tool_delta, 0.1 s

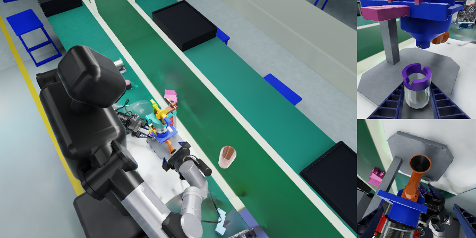R -31 1073 491, -27 68 68, -70 34 -63, 102. L -151 1179 641, 92 15 -36, -36 -4 -93, 37. Camera 1228, 0 84 53, 100 0 0

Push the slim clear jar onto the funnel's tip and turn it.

R500500500500500500501 L500509518498501505485
